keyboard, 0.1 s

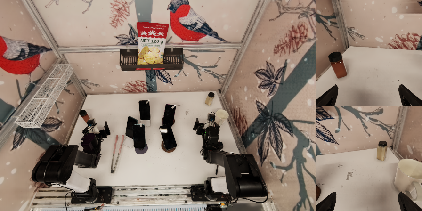R 272 760 488, 14 24 96, 99 6 -15, 92. L -383 768 477, -20 15 97, 98 2 20, 92. Camera 902, -1 78 63, 100 2 0

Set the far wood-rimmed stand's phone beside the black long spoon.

R> a11 r3 w3 k2
